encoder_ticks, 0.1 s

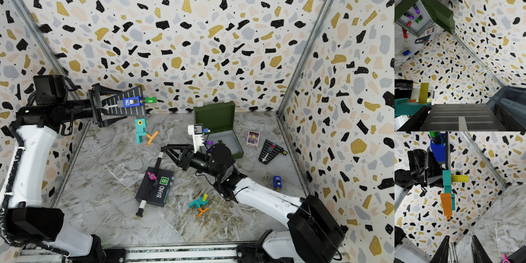R joints 42 78 44 41 -25 47, 271 30 332, 40 91 11, 70 -23 -68, 27. L joints 2 92 108 -54 57 -103, 376 186 433, 47 -82 -31, 72 16 68, 77. Camera -119 -55 884, 64 -2 -77, -3 -100 0
2522,2941,2548,2517,1762,2586,27,2076,3090,3279,1438,2698,881,77

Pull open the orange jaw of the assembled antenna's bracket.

2603,2981,2470,2785,1981,2613,28,2078,3098,3279,1426,2694,879,35
